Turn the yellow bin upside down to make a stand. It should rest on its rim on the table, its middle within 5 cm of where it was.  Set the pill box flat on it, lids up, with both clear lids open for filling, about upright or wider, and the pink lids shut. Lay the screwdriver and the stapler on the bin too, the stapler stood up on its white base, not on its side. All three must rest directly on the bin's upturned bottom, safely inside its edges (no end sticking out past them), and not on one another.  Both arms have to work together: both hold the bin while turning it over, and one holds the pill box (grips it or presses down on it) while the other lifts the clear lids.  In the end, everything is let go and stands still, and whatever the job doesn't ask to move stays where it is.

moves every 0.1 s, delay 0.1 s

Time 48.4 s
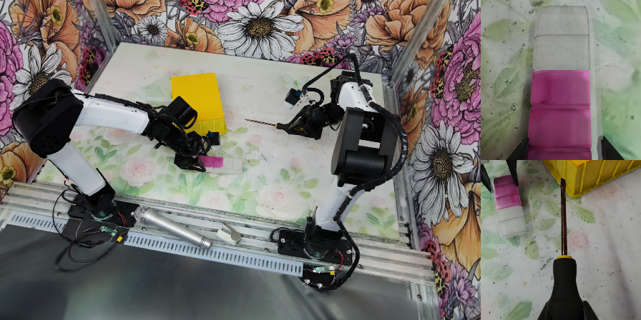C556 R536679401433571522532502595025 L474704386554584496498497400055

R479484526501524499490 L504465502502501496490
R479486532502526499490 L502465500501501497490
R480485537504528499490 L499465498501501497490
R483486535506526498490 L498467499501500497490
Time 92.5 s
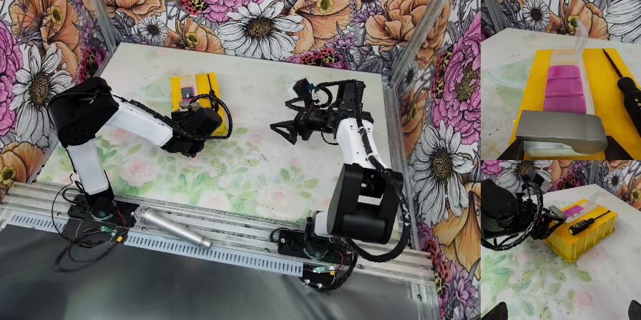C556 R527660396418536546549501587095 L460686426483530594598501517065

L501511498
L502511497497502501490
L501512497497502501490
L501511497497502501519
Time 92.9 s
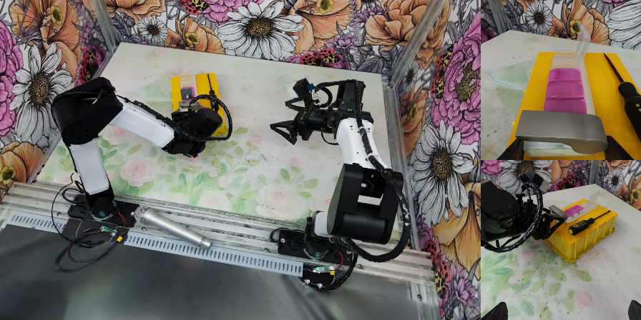C556 R527660396418536546549501587095 L460686426482527594598499519065

L501511497497502501519
L501511497497502502517
L502505498
L502500499
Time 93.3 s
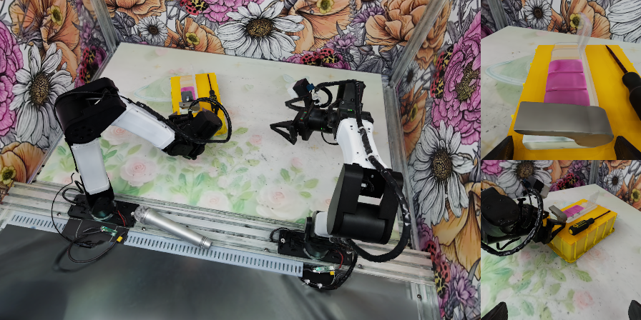C556 R527660396418536546549501587095 L460689426482529594598501518082

L502498500
L503492491
L505487483
L506474473496500499512
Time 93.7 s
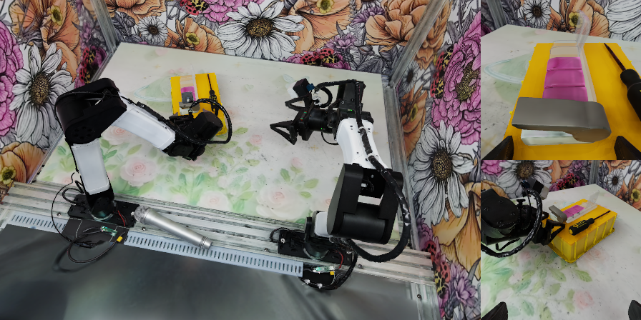C556 R527660396418536546549501587095 L461689424484530594599500517082

L504461470493499499512
L500446472488497497507
L495443472483496497500
L489456475481497500500
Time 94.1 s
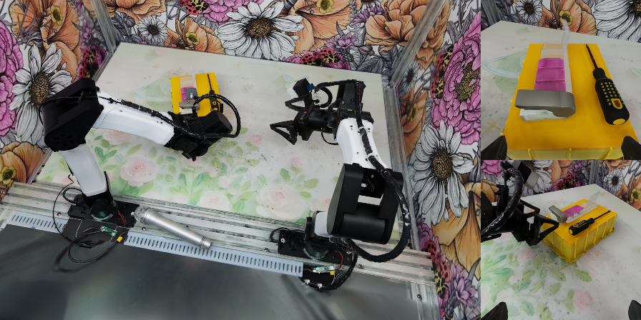C556 R527660396418536546549501587095 L467677416488538592599497514094

L484469476481497503500
L482486482486498505500
L484494488491498505500
L487497494496499503500
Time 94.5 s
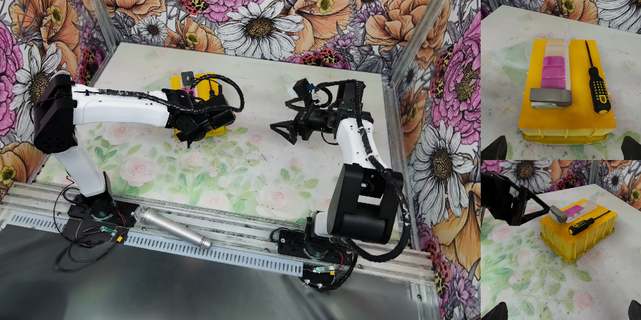C556 R527660396418536546549501587095 L467668411487552585599498517094

L492493497
L496491499
L496490500
L497490500
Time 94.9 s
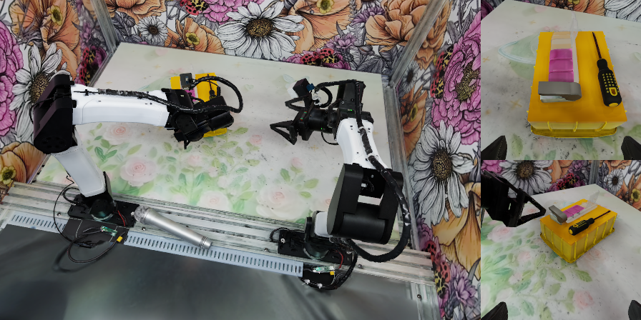C556 R527660396418536546549501587095 L465669409485554583599501517094

L499492501
L500494501
L501497502
L501498501
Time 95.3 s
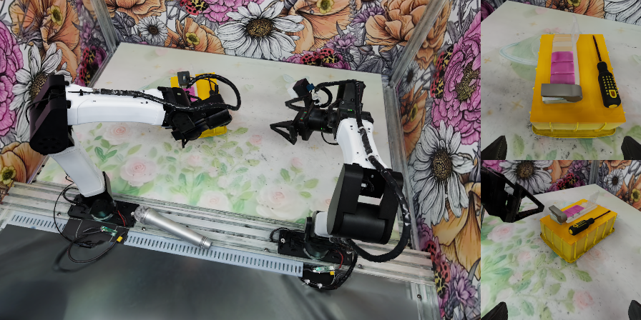C556 R527660396418536546549501587095 L464667409486554583599500517094

L500498501
L501499501
hold
hold
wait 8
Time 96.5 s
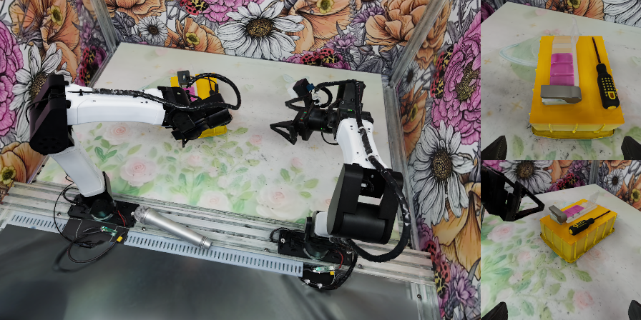C556 R527660396418536546549501587095 L464667409486554583599499517094

hold
hold
hold
hold
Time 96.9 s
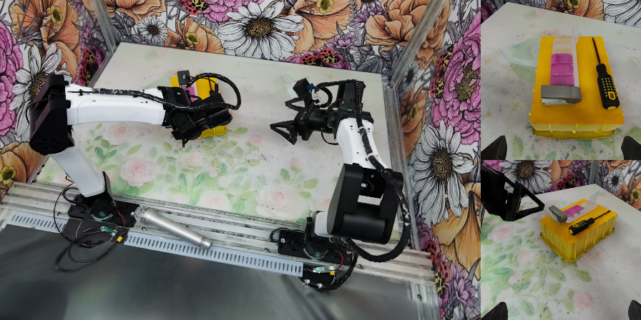C556 R527660396418536546549501587095 L464666409486553583598499517094

done
